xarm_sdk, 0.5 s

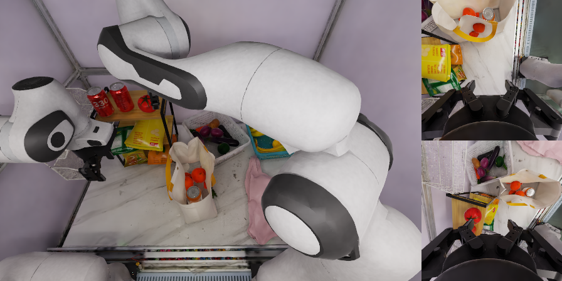R 490 113 483, 18 16 -97, -94 -25 -22, 85. L 304 277 339, 0 0 -100, -100 1 0, 76. Camera -33 -81 881, 63 1 -77, -1 -100 -2
right.set_servo_cartesian([490.0, 113.5, 483.4, -167.4, 6.1, -73.7])
right.set_gripper_position(849)
left.set_servo_cartesian([304.1, 276.9, 339.5, -180.0, -0.2, -90.7])
left.set_gripper_position(765)

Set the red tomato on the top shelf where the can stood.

right.set_servo_cartesian([474.8, 95.0, 478.9, -167.2, 5.7, -74.5])
right.set_gripper_position(850)
left.set_servo_cartesian([304.0, 277.1, 339.5, -180.0, -0.2, -90.7])
